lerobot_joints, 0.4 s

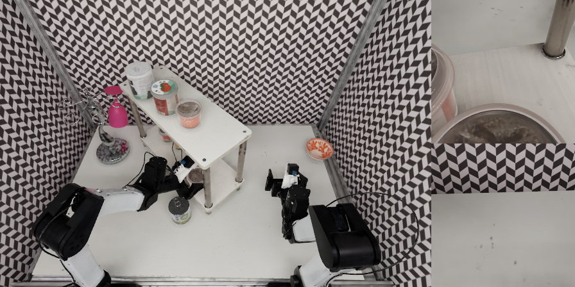R joints 4 91 14 68 5 2, 377 -297 127, 98 -4 -18, -4 -100 0, 90. L joints -27 101 46 27 28 16, 368 24 115, 47 -78 -42, -86 -51 -1, 81. Camera -107 -48 883, 64 0 -77, 0 -100 -1
{"right_j1.pos": 3.6, "right_j2.pos": 91.0, "right_j3.pos": 14.1, "right_j4.pos": 67.5, "right_j5.pos": 5.4, "right_j6.pos": 1.5, "right_grip.pos": 100, "left_j1.pos": -27.2, "left_j2.pos": 100.6, "left_j3.pos": 45.8, "left_j4.pos": 27.2, "left_j5.pos": 28.3, "left_j6.pos": 15.5, "left_grip.pos": 89}

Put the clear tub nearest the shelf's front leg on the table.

{"right_j1.pos": 3.6, "right_j2.pos": 91.0, "right_j3.pos": 14.1, "right_j4.pos": 67.5, "right_j5.pos": 5.4, "right_j6.pos": 1.5, "right_grip.pos": 100, "left_j1.pos": -26.4, "left_j2.pos": 95.1, "left_j3.pos": 45.0, "left_j4.pos": 19.6, "left_j5.pos": 29.0, "left_j6.pos": 16.0, "left_grip.pos": 44}
